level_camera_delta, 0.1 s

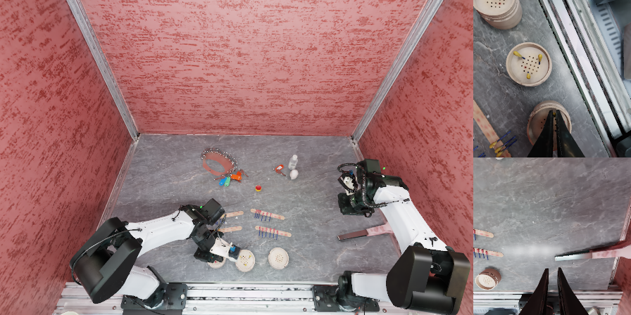R 394 746 377, 0 98 21, 100 0 -1, 13. L -45 839 236, 40 88 -26, -40 -9 -91, 5. Camera 882, 1 77 63, 100 -1 0

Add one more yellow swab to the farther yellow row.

R500500500500500500501 L514482492495504489495
